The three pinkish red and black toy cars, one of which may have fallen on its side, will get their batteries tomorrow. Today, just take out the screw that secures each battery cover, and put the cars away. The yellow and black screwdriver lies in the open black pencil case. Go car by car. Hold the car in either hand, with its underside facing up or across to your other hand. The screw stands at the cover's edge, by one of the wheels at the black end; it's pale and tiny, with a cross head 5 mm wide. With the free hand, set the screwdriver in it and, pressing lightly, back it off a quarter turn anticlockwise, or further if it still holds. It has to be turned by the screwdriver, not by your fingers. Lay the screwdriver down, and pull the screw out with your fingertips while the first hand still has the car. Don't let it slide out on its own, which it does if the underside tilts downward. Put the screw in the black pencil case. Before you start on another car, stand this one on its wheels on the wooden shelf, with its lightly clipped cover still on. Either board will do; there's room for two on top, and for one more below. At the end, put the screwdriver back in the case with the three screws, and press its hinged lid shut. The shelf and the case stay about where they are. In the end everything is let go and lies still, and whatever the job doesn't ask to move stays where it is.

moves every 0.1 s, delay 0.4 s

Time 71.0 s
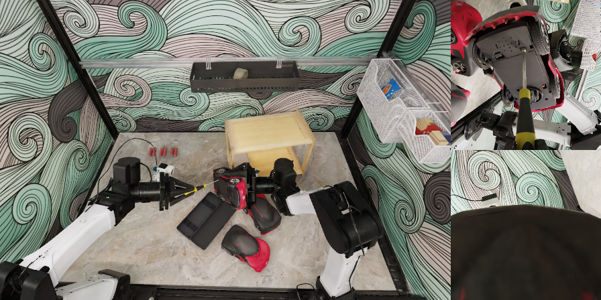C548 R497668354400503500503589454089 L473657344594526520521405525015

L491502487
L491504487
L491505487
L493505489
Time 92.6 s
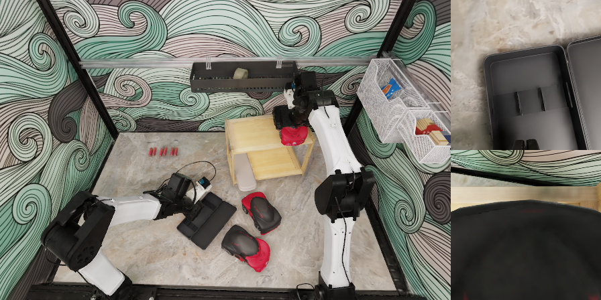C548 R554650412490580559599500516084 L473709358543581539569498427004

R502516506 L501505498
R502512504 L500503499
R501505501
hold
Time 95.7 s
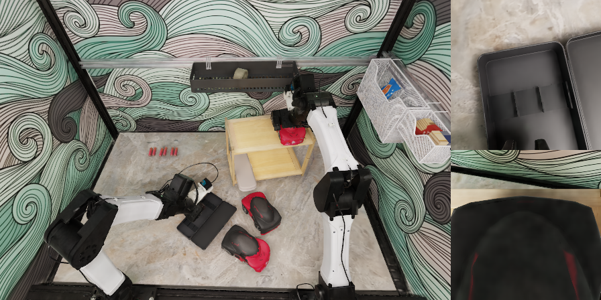C548 R555654414491581558599500515094 L474710357541583538568500427015

R503474479 L500461501
R503470473 L496460501502500497500
R504466469 L491468499503500496500
R504467462 L486481496502500497500
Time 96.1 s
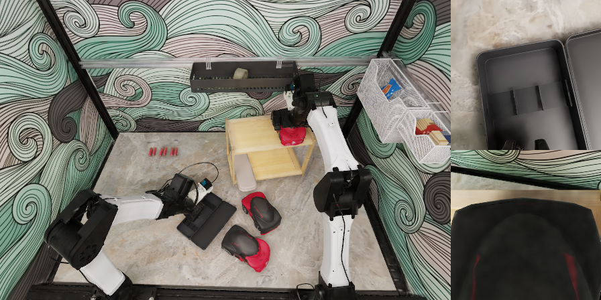C548 R555653414491581558599500515094 L474710357541584537568500427015

R505470459 L483487495501500497500
R506479452 L483490495501501497521
R507487448497500500500 L485491494502501496521
R506495449496499500500 L487493494502501496512
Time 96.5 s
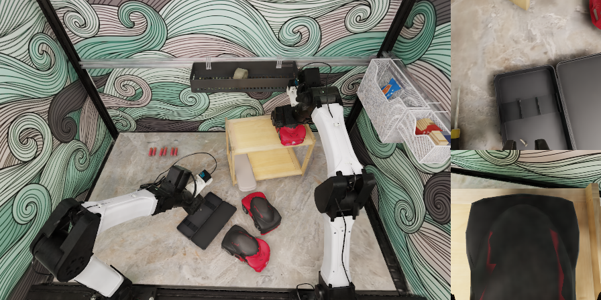C548 R556644409491580560599499515094 L474697359544580541568501426015

R504496454498496500500 L487492494502501496500
R501499457500492499500 L486490496503501496500
R500503463499490499500 L487490497503501496500
R492509464499489499500 L488492496503502496500
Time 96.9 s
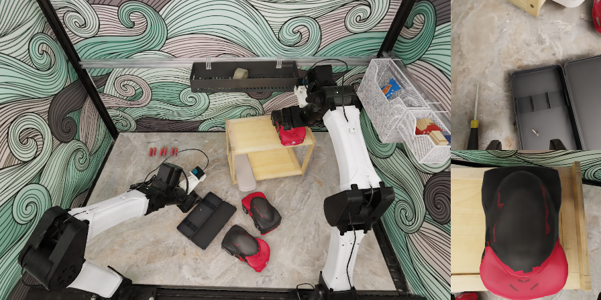C548 R558637393492581558599500514094 L470694359546577544568501427036

R485514466500488500500 L488493495502502496500
R481521464499487500500 L488493495502502496500
R476521466499486500500 L487496495503502495500
R472520470500485500500 L487500495503502495500
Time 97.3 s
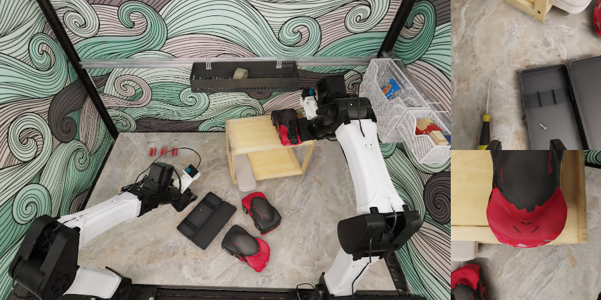C548 R560636380490581557598499520094 L466690360548574546569501427036

R471522471500486500500 L487504495503502495500
R471525471499486500500 L489503498504502495500
R471525470500487500500 L490501499506502494500
R472524471500487500500 L490500500507502494500
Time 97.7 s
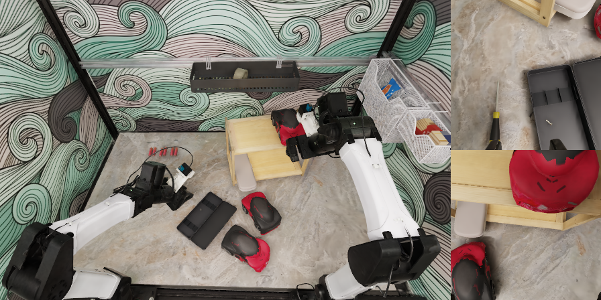C548 R555643368484583554595498530094 L462689360551572548569500427036

R472525470500487500500 L489501500507502494500
R473524471499488500500 L490501501507502494500
R474525471499488500500 L490501501507502494500
R475526470499489500500 L492503500507502494500
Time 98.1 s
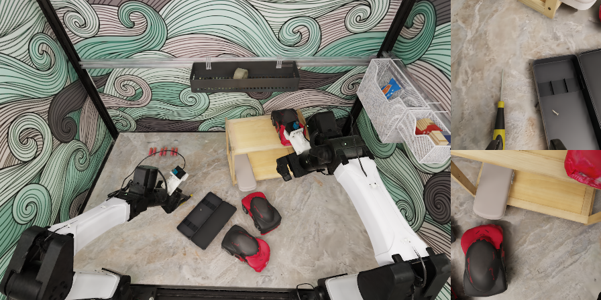C548 R547651358478584550591498542094 L458691359553569549569498428036

R475527469499489500500 L493505500507503494500
R476527470499489499500 L494507500507503495500
R477527471499490499500 L495508500507503495500
R477527471498491499500 L495510500506502495500
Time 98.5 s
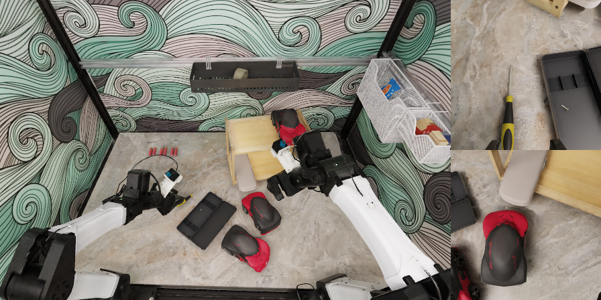C548 R539658349472584547584498554094 L454693360555565552570498428036

R478527471498492499500 L494510500506502495500
R478527471498492499500 L494509500506502495500
R479528471498492499500 L494507500507502495500
R480528471498493499500 L495506499507502495500
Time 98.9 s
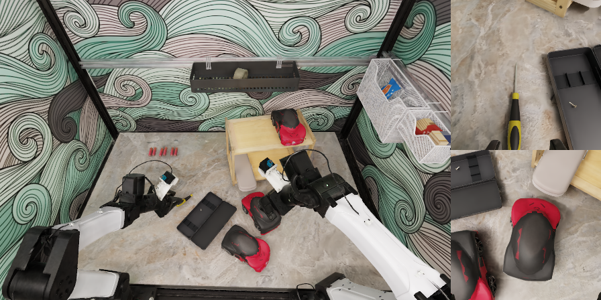C548 R531665340467585542577498564094 L452696360558562554569498428036

R480530472498493499500 L496505499506502495500
R482529476499494500500 L496504499506502496500
R485526480499495500500 L497503499505502496500
R488522484499496500500 L498503498505502496500
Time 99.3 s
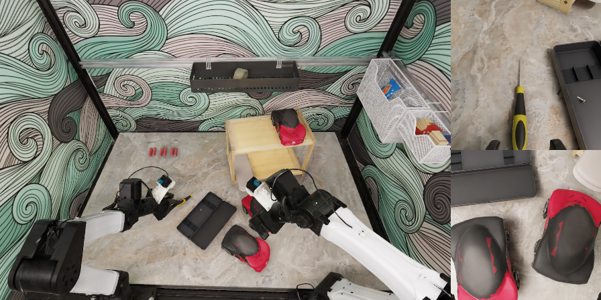C548 R523673330463586536569499573094 L449700360560558556569498428036

R492514491 L499502498504502497500
R495515495500498500500 L499502497503502497500
R498517497 L498502497503502498500
R498520496499497498500 L497503496503501498500
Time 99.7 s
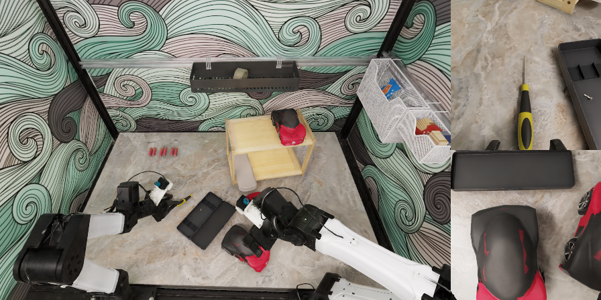C548 R517681321460586531561500579094 L448702361561554557569498428036

R498519496499497498500 L498505495502501498500
R498518496499497498500 L498504495502501498500
R499518495498496498500 L498503496502501498500
R499519495498496497500 L498503495502501498500
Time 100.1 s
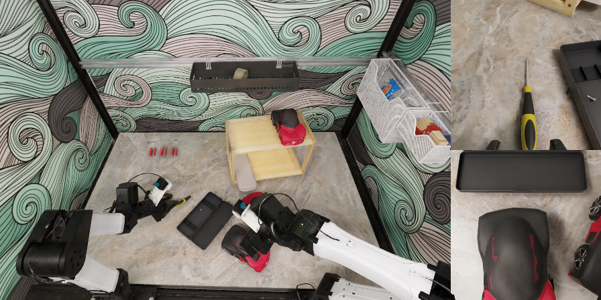C548 R515684321458585531560500580094 L447702362562552558569499427036

R499518495498496497500 L498504495501501497500
R500516494498496497500 L499504494
R501513494498497498500 L499502495
R501511493498497498500 L500501494
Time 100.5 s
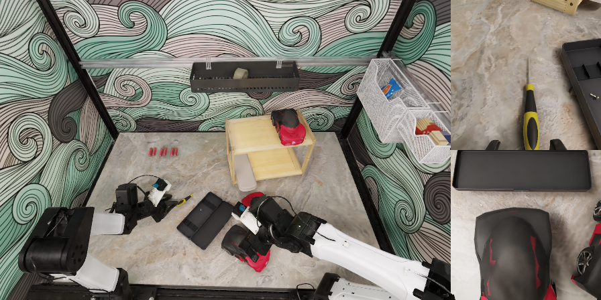C548 R515687321458585531559499581094 L447703362563551559569500427036

R501510493498497498500 L500501494
R501510493498497498500 L499501494
R502510493497497498500 L500501495
R502509494497498498500 L500500498
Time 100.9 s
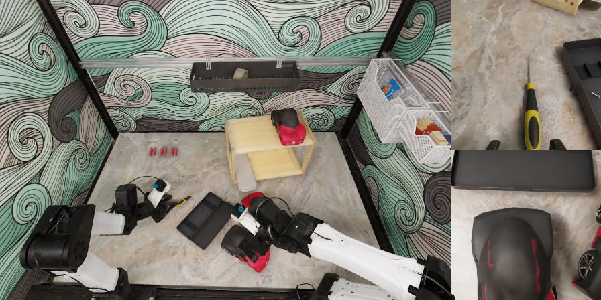C548 R514688322458585531558499581094 L446704362563550559569499427036

R501506496
R501503497
R501502498
hold
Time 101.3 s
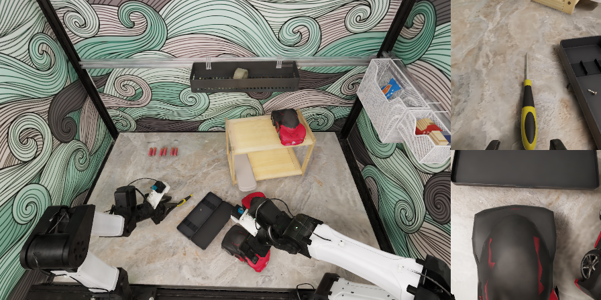C548 R515690321458586529557499582094 L446704361564549559568498427036

hold
hold
R493505501500499499500 L510506509
R486510503500497499500 L521511517
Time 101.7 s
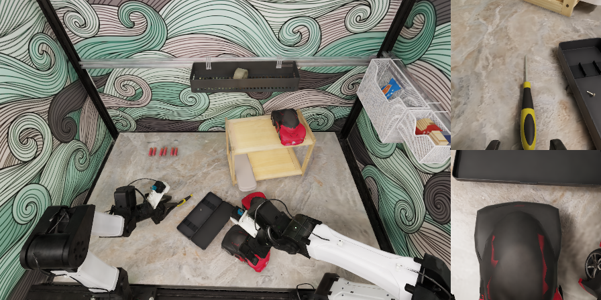C548 R514691320458586528556500583094 L446704361565549559568498427036

R484510504 L522511521500498501500
R487514506 L517514522503497501500
R490516506503500503500 L507515523506495501500
R494515505503500503500 L502514519505495500500
R495515506503501503500 L501504516505496500500
R493512507504501504500 L500499510502496500500
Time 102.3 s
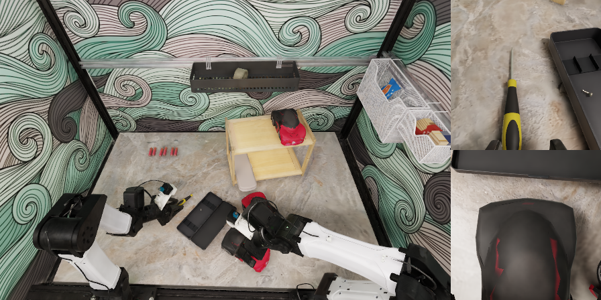C548 R512695320461588525554500584094 L453710362566552555566496425036

R493512507503501504500 L500499507500497501500
R494509507503501503500 L501500506
R493506507503501503500 L501500506
R493504507503501503500 L501500506
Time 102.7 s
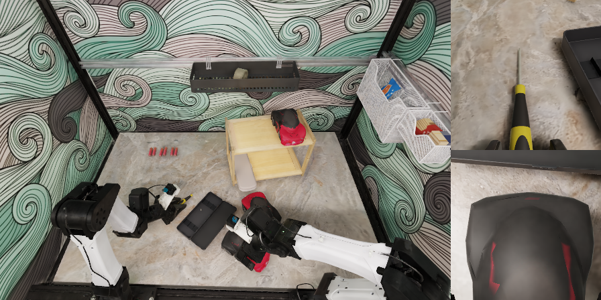C548 R512702319461589524553500585094 L453714365565549558567499426036

R495505506503501503500 L501499505
R496506505502501502500 L500500504
R496505505502501502500
R495505505502501502500
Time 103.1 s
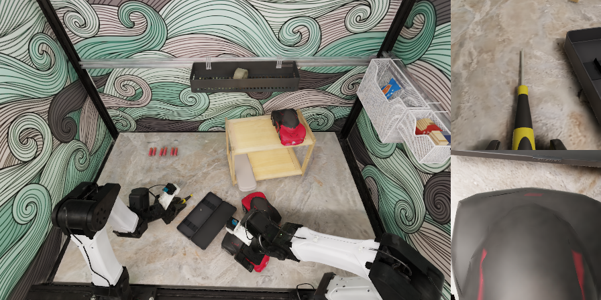C548 R512706319460588525553500585094 L453714365564549559568499427036

R497504504502501502500
R498503503
R500503502
R501503501
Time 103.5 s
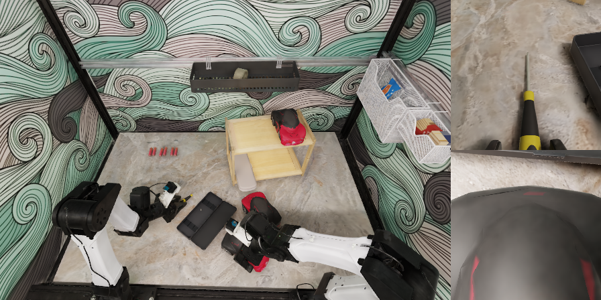C548 R511709320459588526553500585094 L453714367563549560569500428036

R502502501
R502502500
R502502500
R502502500
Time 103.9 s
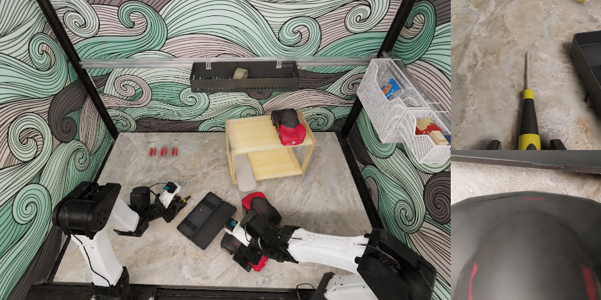C548 R510709321458586527553500585094 L453714367563550560569499428036

R502502500
R502502500
R502502499
R502502499
R502502499
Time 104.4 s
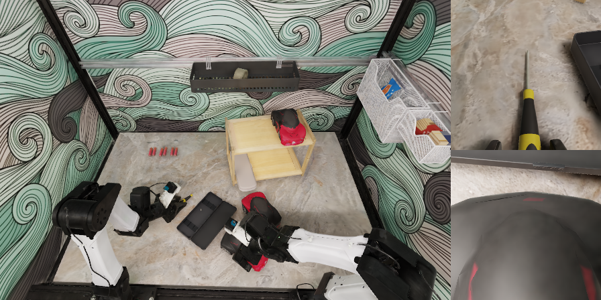C548 R510709321457586527553500585094 L453714367563550560569499428036

R502502499
R502502499
R502502499
R502502499
R502502499
R502502499
R502502499
R502501499
R502501499
R502502499
R502502499
R500502501
R498502503
R497502504
R497500504
R496498503
R490490506503499504474 L500500500501500500465
R487487508504498506474 L500500500501500500465
R486487508504498506476 L500500500500500500484
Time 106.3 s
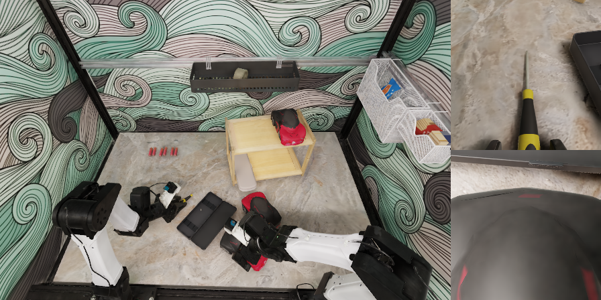C548 R511713320462589525554499584094 L453714367563550559569499428036

R487487509504498506476 L500500499500500500486
R486487508504498506476 L500500499500500500486
R487487508504498506490 L500500499500500500486
R487487508504499506490
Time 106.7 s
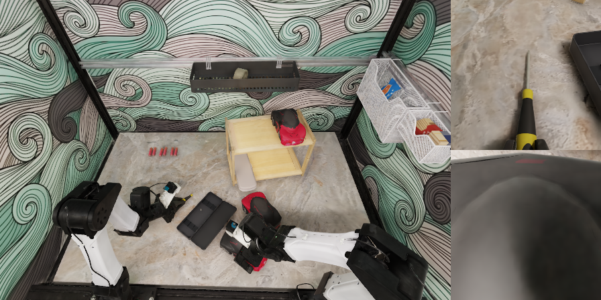C548 R512713320463590524554499584093 L453714367563550560569499428015

R489489506503498505490
R494495501501498503478
R497496501501499502478
R497496501501499502478
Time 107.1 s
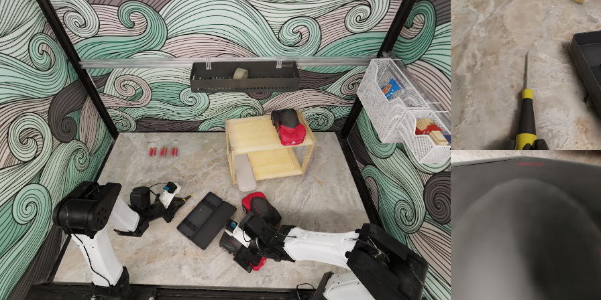C548 R510712322461588527555499584091 L453714367563550560569499428015

R498496502
R498497502
R498497502
R499498502
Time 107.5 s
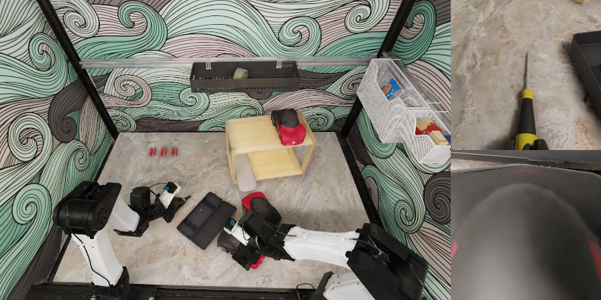C548 R510711322459588526554500584091 L453714367563550560569499428015

R499498502
R500499502
hold
hold
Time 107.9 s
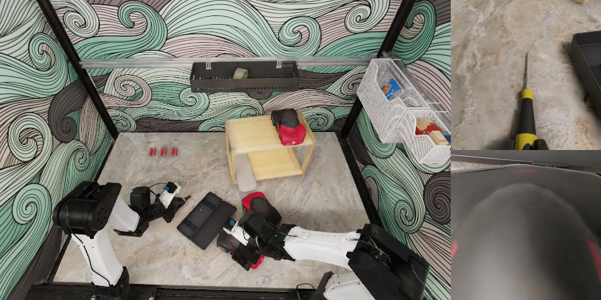C548 R509711321458587526553500585091 L453714367563550560569499428015

hold
hold
R502503500
R503505499
